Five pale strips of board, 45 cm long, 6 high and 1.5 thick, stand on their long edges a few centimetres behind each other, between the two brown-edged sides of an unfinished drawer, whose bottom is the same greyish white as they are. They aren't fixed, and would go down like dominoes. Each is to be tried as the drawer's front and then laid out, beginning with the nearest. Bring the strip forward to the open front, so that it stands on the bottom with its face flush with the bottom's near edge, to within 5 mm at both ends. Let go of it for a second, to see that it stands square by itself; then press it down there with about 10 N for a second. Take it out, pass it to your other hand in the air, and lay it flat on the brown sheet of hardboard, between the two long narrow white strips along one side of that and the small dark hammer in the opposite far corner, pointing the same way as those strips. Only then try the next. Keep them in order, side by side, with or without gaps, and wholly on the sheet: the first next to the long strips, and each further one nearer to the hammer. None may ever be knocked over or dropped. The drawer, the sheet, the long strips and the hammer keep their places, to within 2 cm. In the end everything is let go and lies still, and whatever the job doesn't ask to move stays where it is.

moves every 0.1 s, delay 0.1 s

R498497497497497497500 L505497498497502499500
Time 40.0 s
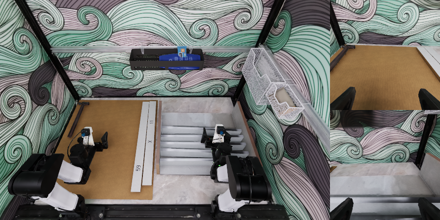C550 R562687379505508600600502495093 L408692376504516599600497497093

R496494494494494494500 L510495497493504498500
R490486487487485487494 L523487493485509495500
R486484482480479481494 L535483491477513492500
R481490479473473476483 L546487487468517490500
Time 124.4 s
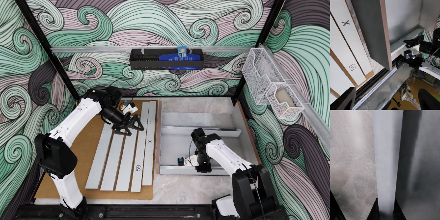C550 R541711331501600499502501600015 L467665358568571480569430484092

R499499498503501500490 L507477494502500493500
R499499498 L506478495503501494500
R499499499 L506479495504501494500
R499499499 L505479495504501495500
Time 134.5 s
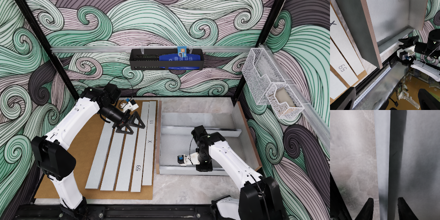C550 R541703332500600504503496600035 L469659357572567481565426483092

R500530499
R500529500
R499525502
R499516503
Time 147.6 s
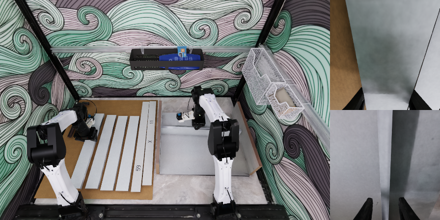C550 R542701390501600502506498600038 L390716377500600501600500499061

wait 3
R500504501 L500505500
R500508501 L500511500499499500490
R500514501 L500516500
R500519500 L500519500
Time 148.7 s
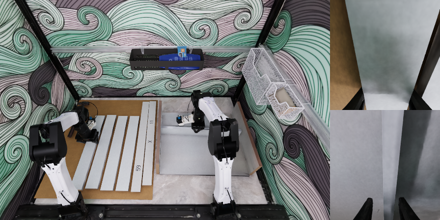C550 R542708388501600501506499600038 L391720377500600500600500499061

R499510505 L500507500501499500514
R500507503 L500507500501499500506
R500506501 L500507500
R500506501 L500505501
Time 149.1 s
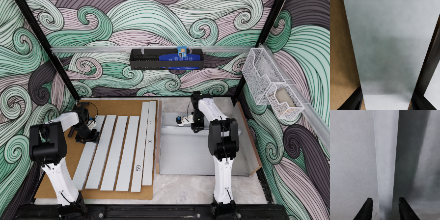C550 R542709390500600503506497600038 L391721376500600500600500499066

R500506500 L500504501
R500506500 L500503501
R500505499 L500503501
R500504500 L500494500
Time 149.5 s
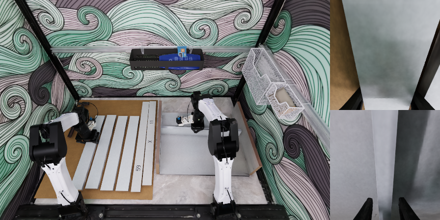C550 R542710390500600503506497600038 L391721376500600500600500499066

R500503500 L500484499
R500503500 L500469499
R500502500 L500454501
R500502499499500500462 L508431500501501498500
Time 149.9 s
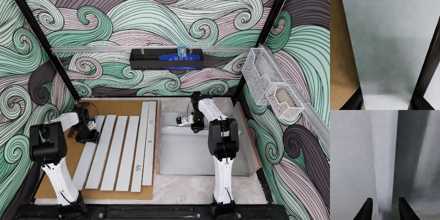C550 R542710390500600503506497600038 L391719376500600498600500500066

R500502499499500499462 L518414497501501495500
R500494496499500500484 L542416486500503488505
R500485493499500500486 L565428475497506481505
R500481475499499499486 L581442465494507476508
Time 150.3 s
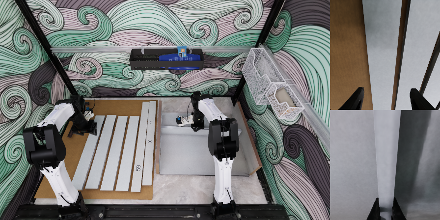C550 R542710389500600503506497600015 L398698378507600502600493497070

R499478458499499499486 L585447465492507473505
R500480439 L584445468494506472507
R499481436 L583442470495505471505
R498485439505499499490 L584439470496505471507
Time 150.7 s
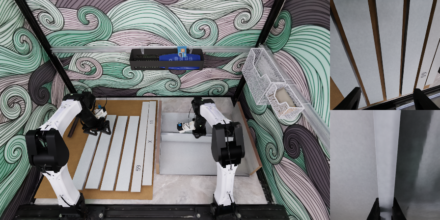C550 R542708371500600496504504600015 L423687370530595493594469489080

R499488443506500499490 L584438470496505471505
R498491445507500499490 L584438470496505471507
R499492445506501499490 L583438470496505470505
R499496447506500499490 L575441472496504472506
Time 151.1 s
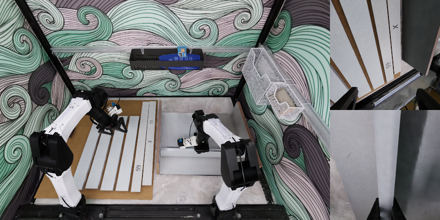C550 R542707349500600498502502600015 L449675364552584486583446484088

R499499450505501499490 L568443474497504473500
R499504462504501499490 L550450480498502479500
R499507472504502499490 L536457486500501483500
R500506486504502499490 L521465492502500488500
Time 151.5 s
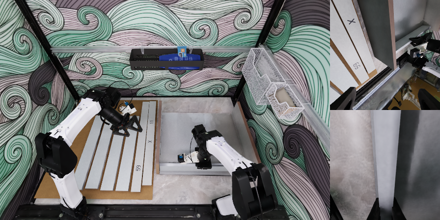C550 R541710332500600499501501600015 L466666358566572480571431484092

R500504494504502499490 L512471494503500491500
R500502497 L507474494503500493500
R500502497 L506475494504501494500
R500502498 L505475494504501494500
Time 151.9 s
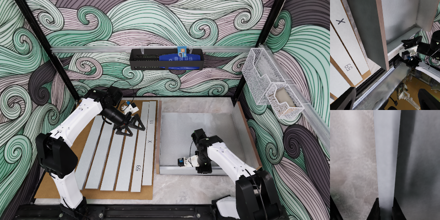C550 R541710331500600502501498600015 L468665358568570480569429486092

R500502498 L505476494504501494500
R500502498 L504479494504501495500
R500502497 L502486495502501497500
R500502498 L501495497
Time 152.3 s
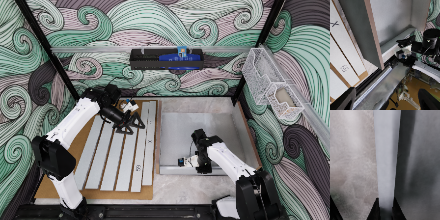C550 R541710331500600503501497600015 L469658357572567483565426482092

R500502498
R500502498 L499504500
R500502498 L499504500
R500502498 L500504501
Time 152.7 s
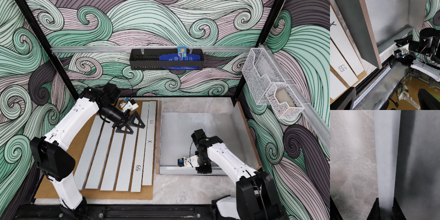C550 R541710331500600503501497600015 L469658356572567482565426483092

R500502498 L500504501
R500502498 L500504501
R501502498 L500504501
R501502498 L500504501
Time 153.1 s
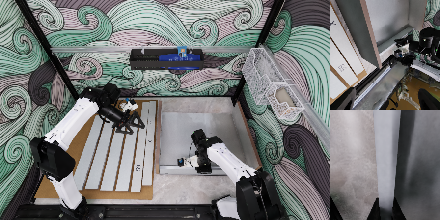C550 R541710331500600503502497600015 L469658356572567482565426483092

R501502498 L500504501
R501502498 L500504501
R501502498 L500504501
R501502498 L500504501
R501502498 L500503501
R501502498 L500502501
R501502498
R501502498
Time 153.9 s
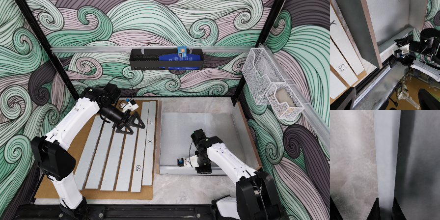C550 R541710331500600503502497600015 L469658357572567481565426483092

R501502498
R501502498
R501501498
R500499497
R500499497
R500499497
R501499498
R501499498
R501499498
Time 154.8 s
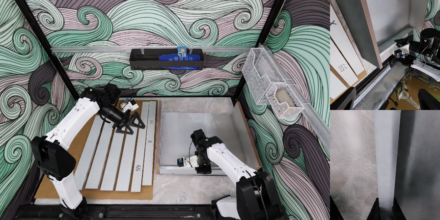C550 R541710331500600503502497600015 L469659357572567481565426483092

R501499498
R501499498
R501499498
R501499498
R501499498
R501499498
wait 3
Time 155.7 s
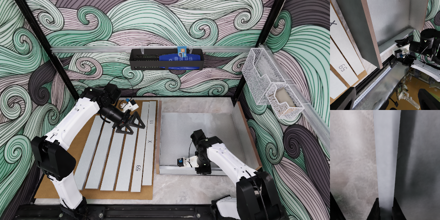C550 R541710330500600502504498600015 L469659357572567481565426483092

hold
R501499502
R501499502
R501499502
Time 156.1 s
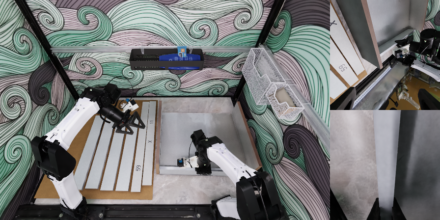C550 R541710330500600501504499600015 L469659357572567481565426483092

R500499503
R500498504
R500498504
R500498504
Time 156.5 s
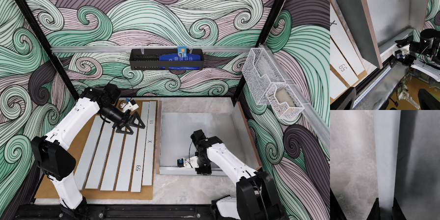C550 R541710330500600501503499600015 L469659357572567481565426483092

R499498504
R499498503
R499498504
R499498504
R499498504
R499498503
R499498503
R499498503
R499499503
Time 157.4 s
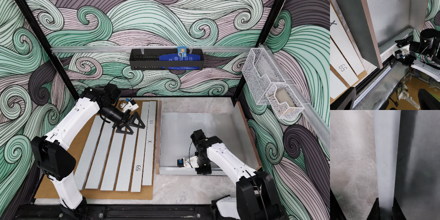C550 R541710330500600501502499600015 L469659357572567481565426483092

R499499502
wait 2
R500501501
R500502501
R500502501501500500520
R499502501501500500520
R499502501501500501517
